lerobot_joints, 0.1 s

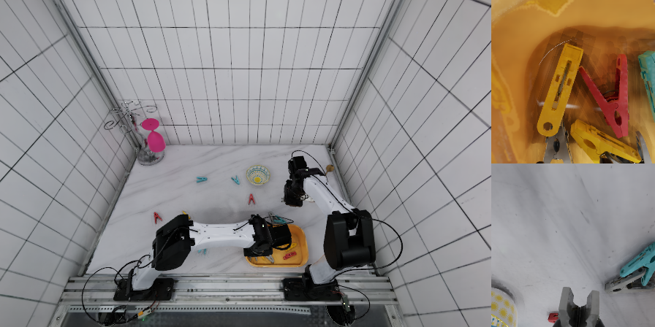R joints 8 90 66 -52 -6 105, 319 -244 107, 22 13 -97, -97 12 -21, 17. L joints -76 126 100 -63 -10 -80, 132 -107 45, 17 1 -99, 6 -100 0, 31. Camera -134 -63 887, 64 0 -77, 0 -100 0
{"right_j1.pos": 7.8, "right_j2.pos": 90.0, "right_j3.pos": 65.8, "right_j4.pos": -52.0, "right_j5.pos": -5.6, "right_j6.pos": 104.7, "right_grip.pos": 18, "left_j1.pos": -76.4, "left_j2.pos": 126.2, "left_j3.pos": 100.3, "left_j4.pos": -62.5, "left_j5.pos": -9.7, "left_j6.pos": -79.9, "left_grip.pos": 33}

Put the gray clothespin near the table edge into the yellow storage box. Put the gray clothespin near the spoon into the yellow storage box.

{"right_j1.pos": 9.4, "right_j2.pos": 81.4, "right_j3.pos": 59.1, "right_j4.pos": -52.9, "right_j5.pos": -3.6, "right_j6.pos": 105.4, "right_grip.pos": 0, "left_j1.pos": -76.3, "left_j2.pos": 125.6, "left_j3.pos": 100.8, "left_j4.pos": -63.9, "left_j5.pos": -10.2, "left_j6.pos": -80.5, "left_grip.pos": 34}
